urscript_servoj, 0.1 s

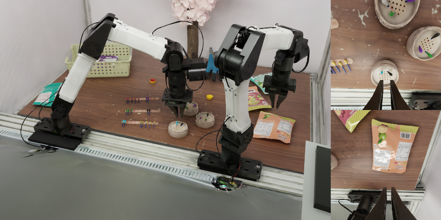R joints -29 79 65 -74 -1 -30, 204 -415 139, 4 1 -100, 1 -100 -1, 11. L joints -72 121 97 -61 -5 -78, 146 -94 70, 10 -6 -99, 11 -99 7, 14. Camera -916 -390 828, 79 26 -56, 31 -95 0
servoj([-0.5100, 1.3707, 1.1265, -1.2888, -0.0219, -0.5225]) # right
rq_move(224) # right
servoj([-1.2585, 2.1043, 1.6955, -1.0715, -0.0812, -1.3642]) # left
rq_move(217) # left

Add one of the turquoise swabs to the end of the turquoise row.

servoj([-1.2633, 2.1107, 1.6842, -1.0721, -0.1080, -1.3736]) # left
rq_move(214) # left
